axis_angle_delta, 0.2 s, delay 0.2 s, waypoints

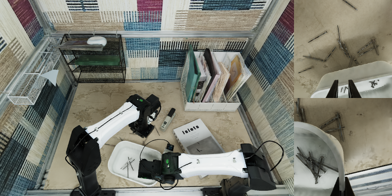R 90 -4 99, 28 4 -96, -34 -93 -13, 5. L 246 78 148, -1 -1 -100, -62 -79 2, 16. Camera -112 62 886, 62 -2 -78, -2 -100 0

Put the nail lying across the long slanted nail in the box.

right position: 0.0 0.0 0.0; rotation: -0.71 0.67 0.24 0.3; gripper: 0.0
left position: 3.7 -1.9 -10.4; rotation: 0.12 0.00 0.99 5.3; gripper: 1.9
